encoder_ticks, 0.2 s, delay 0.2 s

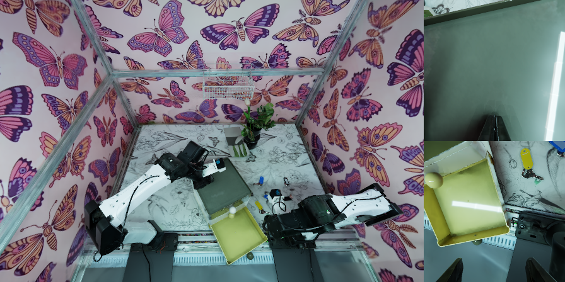R joints 101 50 61 -90 13 92, 14 -176 200, 17 23 -96, 16 -97 -20, 64. L joints -43 74 70 -56 19 30, 193 50 223, 13 -57 -81, -98 -22 0, 0. Camera -153 47 902, 64 0 -77, -1 -100 -1
3197,2612,2739,1019,2197,3093,64,1561,2885,2848,1409,2265,2389,0

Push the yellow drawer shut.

3499,2778,2649,1189,2294,3334,68,1559,2893,2849,1405,2261,2391,0
